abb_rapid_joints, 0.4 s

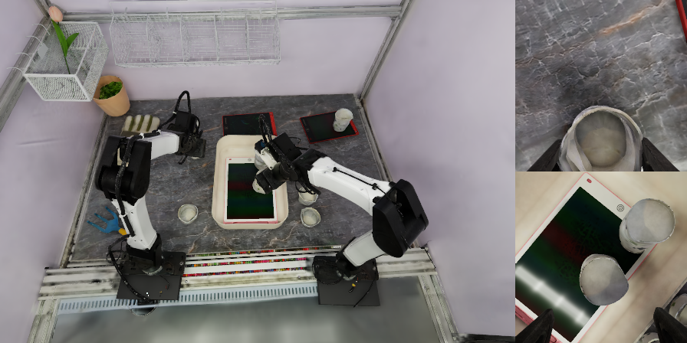R joints 42 86 60 -35 0 -1, 271 -58 125, 35 32 -88, 67 -74 0, 91. L joints -12 108 63 -16 -5 -6, 428 230 36, 48 -2 -88, -7 -100 -1, 61. Camera -171 -7 916, 50 -1 -87, 2 -100 2
T_ROB_R: MoveAbsJ [42.3,86.4,60.2,-35.0,0.1,-0.8], vmax, fine, tool0;
T_ROB_R: g_MoveTo 91.3;
T_ROB_L: MoveAbsJ [-11.6,107.9,63.0,-15.9,-5.3,-5.9], vmax, fine, tool0;
T_ROB_L: g_MoveTo 61.2;

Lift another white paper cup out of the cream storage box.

T_ROB_R: MoveAbsJ [42.2,87.9,59.6,-32.6,-0.1,-0.6], vmax, fine, tool0;
T_ROB_R: g_MoveTo 91.8;
T_ROB_L: MoveAbsJ [-11.6,107.9,63.3,-16.1,-5.3,-6.3], vmax, fine, tool0;
T_ROB_L: g_MoveTo 83.6;
